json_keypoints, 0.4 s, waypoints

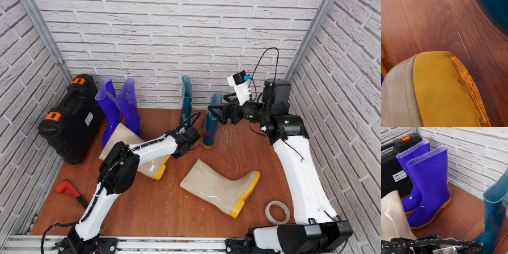R 366 -155 421, 60 74 -31, 74 -66 -14, 89. L 441 44 70, 62 40 -68, -34 -64 -69, 71. Camera -111 -42 868, 64 -3 -77, 0 -100 4
{"right": {"points": [293.9, -243.9, 457.4, 325.6, -119.3, 428.2, 406.2, -191.2, 413.0]}, "left": {"points": [366.9, -3.2, 151.4, 425.8, 15.1, 38.8, 457.0, 73.6, 101.6]}}

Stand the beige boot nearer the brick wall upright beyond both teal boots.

{"right": {"points": [293.9, -243.9, 457.4, 325.5, -119.1, 428.1, 406.6, -191.5, 412.8]}, "left": {"points": [340.7, -4.1, 156.1, 427.4, 42.0, 82.6, 441.5, 59.8, 128.0]}}
